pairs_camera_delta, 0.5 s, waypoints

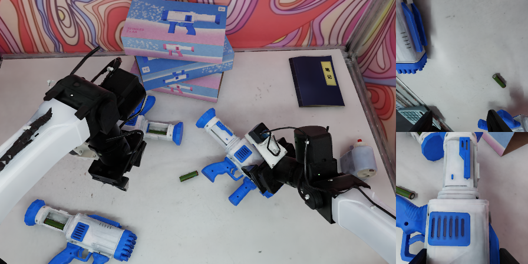R 137 67 769, -51 -14 85, 71 -63 32, 68. L -142 88 669, 12 57 81, 32 -80 51, 55. Camera 795, 2 -49 -87

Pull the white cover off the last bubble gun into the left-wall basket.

R: position x=-60 y=+33 z=-43 rotation rx=+2.7 ry=-7.8 rz=-10.7 grip=-42 | L: position x=+0 y=+1 z=+0 rotation rx=+0.2 ry=+0.1 rz=+0.0 grip=+1
